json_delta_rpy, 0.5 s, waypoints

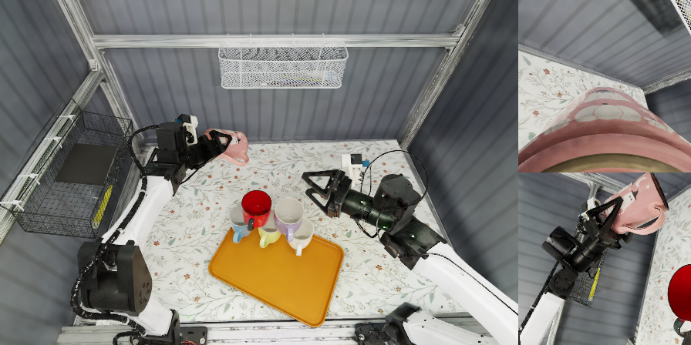R 269 -64 350, 54 84 -7, 23 -23 -95, 97. L 469 172 290, 73 -57 -38, -15 -66 73, 87. Camera -118 60 882, 63 -1 -78, -2 -100 -1

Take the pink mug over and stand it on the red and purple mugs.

{"right": {"position": {"x": 4.6, "y": 5.6, "z": 13.3}, "rotation": {"roll": 2.3, "pitch": -1.8, "yaw": 2.9}}, "left": {"position": {"x": -21.6, "y": -16.2, "z": 56.6}, "rotation": {"roll": -13.6, "pitch": -8.9, "yaw": -0.6}, "grip": 0.48}}
